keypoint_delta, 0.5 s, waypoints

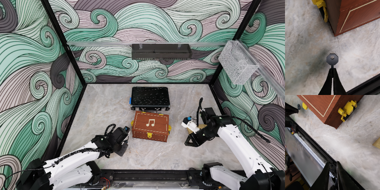R 241 729 284, -50 87 -2, 74 44 51, 19. L -124 814 298, 20 92 35, 86 1 -52, 5. Camera 871, 0 76 65, 100 0 0

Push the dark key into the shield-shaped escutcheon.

R500500500497498497503502502 L605517479565455526588447535
